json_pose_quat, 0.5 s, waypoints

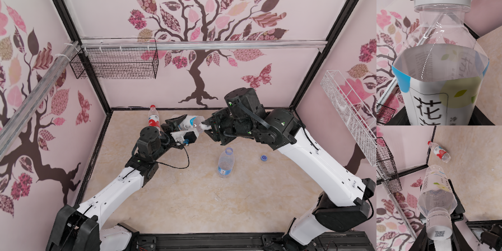R 280 13 385, 53 59 -61, -56 -29 -78, 29. L 348 77 318, 73 -69 -1, -40 -41 -82, 59. Camera -137 74 874, 65 0 -76, -1 -100 -1
{"right": {"position": [0.280, 0.013, 0.385], "rotation": [0.430, -0.794, 0.414, -0.111], "gripper": 0.029}, "left": {"position": [0.348, 0.077, 0.318], "rotation": [0.072, -0.465, 0.539, -0.699], "gripper": 0.059}}

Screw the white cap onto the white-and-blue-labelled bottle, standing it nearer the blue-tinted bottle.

{"right": {"position": [0.282, 0.008, 0.391], "rotation": [0.436, -0.779, 0.436, -0.112], "gripper": 0.025}, "left": {"position": [0.351, 0.081, 0.318], "rotation": [0.083, -0.475, 0.532, -0.696], "gripper": 0.019}}
